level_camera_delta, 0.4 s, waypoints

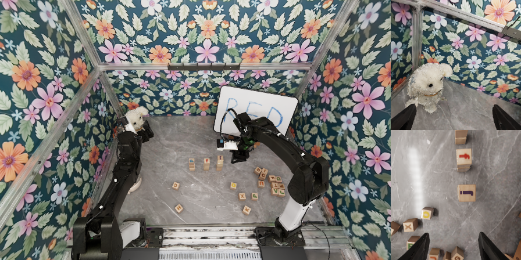R 180 729 439, -30 95 1, 5 1 100, 58. L -271 607 526, -15 13 98, 94 -28 18, 93. Camera 907, 0 77 64, 100 0 0

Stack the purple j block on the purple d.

R509490491501498503501 L500500500
